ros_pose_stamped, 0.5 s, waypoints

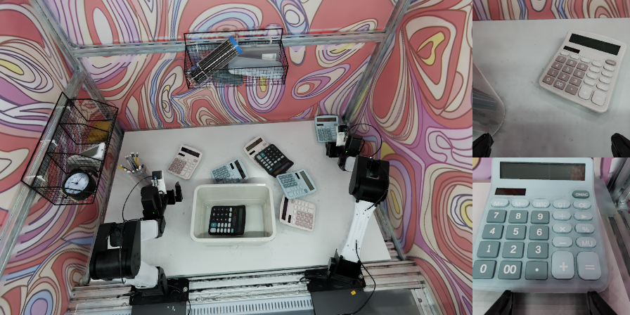R 578 -465 13, 84 -3 -55, -4 -100 1, 55. L 382 304 79, 90 0 -44, -1 -100 -2, 95. Camera -128 24 997, 56 -2 -83, -6 -100 -2
right_pose: {position: {x: 0.5779, y: -0.4649, z: 0.0130}, orientation: {x: 0.879, y: -0.014, z: 0.477, w: 0.012}}
right_gripper: {position: 0.0550}
left_pose: {position: {x: 0.3822, y: 0.3037, z: 0.0792}, orientation: {x: -0.847, y: 0.011, z: -0.531, w: 0.004}}
left_gripper: {position: 0.0952}

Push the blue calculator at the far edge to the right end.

right_pose: {position: {x: 0.5779, y: -0.4594, z: 0.0111}, orientation: {x: 0.880, y: -0.006, z: 0.476, w: 0.002}}
right_gripper: {position: 0.0561}
left_pose: {position: {x: 0.3823, y: 0.3038, z: 0.0795}, orientation: {x: -0.847, y: 0.011, z: -0.532, w: 0.004}}
